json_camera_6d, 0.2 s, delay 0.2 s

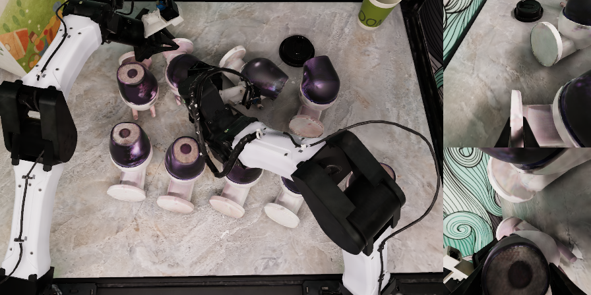R -49 -146 850, -21 -62 76, -3 78 63, 71. L -113 -241 912, 75 6 66, 19 93 -30, 12. Camera 828, 2 -37 -93
{"right": {"position": [-0.049, -0.146, 0.850], "rotation": [0.978, -0.111, 0.177, -0.026, 0.776, 0.630], "gripper": 0.071}, "left": {"position": [-0.113, -0.241, 0.912], "rotation": [0.637, -0.353, -0.685, 0.193, 0.934, -0.302], "gripper": 0.012}}

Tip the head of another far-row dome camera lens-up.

{"right": {"position": [-0.037, -0.129, 0.860], "rotation": [0.960, -0.280, 0.009, 0.243, 0.850, 0.467], "gripper": 0.048}, "left": {"position": [-0.111, -0.243, 0.910], "rotation": [0.633, -0.351, -0.691, 0.191, 0.935, -0.300], "gripper": 0.000}}
